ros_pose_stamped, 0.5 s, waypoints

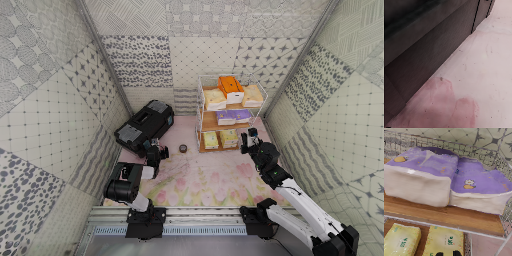R 321 -205 294, 97 19 -16, 21 -96 17, 9. L 378 289 62, 88 6 -47, 9 -100 3, 93. Camera -119 76 892, 63 -1 -77, 0 -100 1
right_pose: {position: {x: 0.3212, y: -0.2054, z: 0.2937}, orientation: {x: -0.748, y: -0.136, z: -0.650, w: 0.006}}
right_gripper: {position: 0.0094}
left_pose: {position: {x: 0.3778, y: 0.2893, z: 0.0618}, orientation: {x: -0.857, y: -0.047, z: -0.514, w: 0.009}}
left_gripper: {position: 0.0930}

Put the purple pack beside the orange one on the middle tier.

right_pose: {position: {x: 0.3352, y: -0.2159, z: 0.3130}, orientation: {x: -0.684, y: -0.358, z: -0.623, w: -0.122}}
right_gripper: {position: 0.0044}
left_pose: {position: {x: 0.3778, y: 0.2894, z: 0.0619}, orientation: {x: -0.856, y: -0.047, z: -0.514, w: 0.010}}
